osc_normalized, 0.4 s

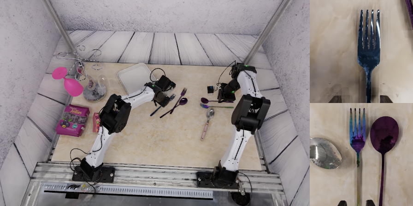R 426 -354 90, -1 20 -98, 100 0 -1, 19. L 439 -34 27, 31 -28 -91, -68 -74 -1, 35. Camera -114 -2 927, 51 2 -86, 5 -100 0

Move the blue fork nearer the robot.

[0.000, 0.000, 0.000, 0.000, 0.000, 0.000, 0.59, -0.001, -0.001, -0.002, 0.000, 0.000, 0.000, 0.27]
